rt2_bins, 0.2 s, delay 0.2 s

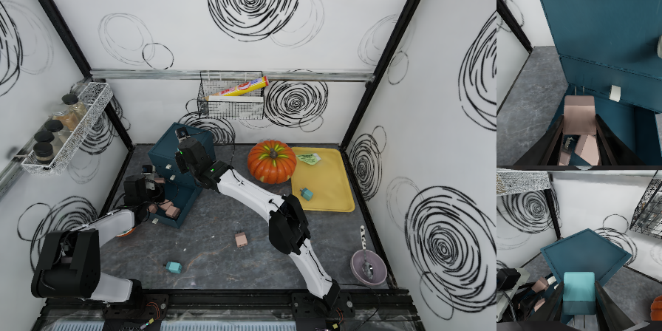R 449 169 280, 79 49 -37, 53 -85 0, 40. L 409 309 115, 83 1 -56, 1 -100 0, 40. Camera -122 -52 887, 64 -1 -77, -1 -100 1

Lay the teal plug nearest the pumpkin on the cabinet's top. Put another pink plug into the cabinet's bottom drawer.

0 129 129 122 126 130 128 255 127 128 117 129 135 128 255
